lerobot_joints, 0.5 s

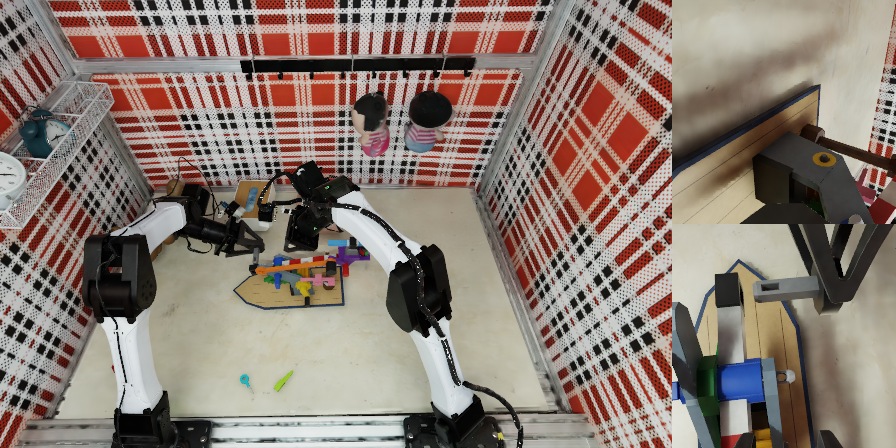R joints 35 127 123 -62 -25 -47, 391 48 179, 8 56 -83, 100 -7 5, 28. L joints -2 124 96 -54 55 -8, 434 151 114, 4 -82 -57, 2 -57 82, 40. Camera -133 -64 879, 64 0 -77, -1 -100 -1
{"right_j1.pos": 35.1, "right_j2.pos": 126.9, "right_j3.pos": 123.5, "right_j4.pos": -62.1, "right_j5.pos": -24.7, "right_j6.pos": -47.3, "right_grip.pos": 30, "left_j1.pos": -1.7, "left_j2.pos": 124.2, "left_j3.pos": 96.4, "left_j4.pos": -54.4, "left_j5.pos": 55.1, "left_j6.pos": -8.3, "left_grip.pos": 42}

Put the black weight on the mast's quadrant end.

{"right_j1.pos": 35.1, "right_j2.pos": 126.9, "right_j3.pos": 123.5, "right_j4.pos": -62.1, "right_j5.pos": -24.7, "right_j6.pos": -47.3, "right_grip.pos": 31, "left_j1.pos": -1.9, "left_j2.pos": 123.6, "left_j3.pos": 95.5, "left_j4.pos": -54.3, "left_j5.pos": 54.9, "left_j6.pos": -8.3, "left_grip.pos": 0}
